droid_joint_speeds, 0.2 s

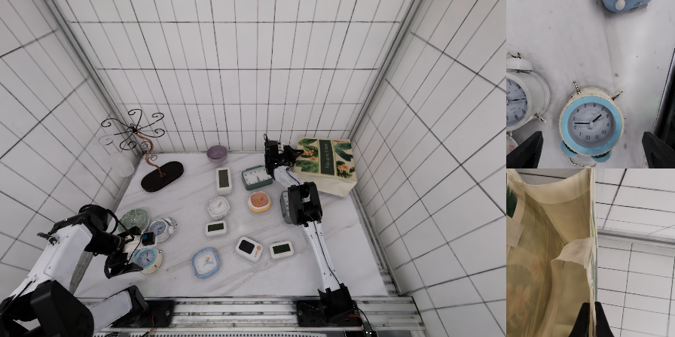R joints 15 160 133 5 79 -75, 635 -300 115, 44 -89 -7, 13 -1 99, 6. L joints 28 70 47 -73 19 107, 160 327 93, 6 -34 -94, -98 -20 1, 91. Camera -54 -59 800, 65 0 -76, 0 -100 0

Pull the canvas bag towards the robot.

[0.02, -1.10, -1.54, 0.46, -0.22, 0.04, 1.00, 0.00, 0.00, 0.00, 0.00, 0.00, 0.00, 0.00]
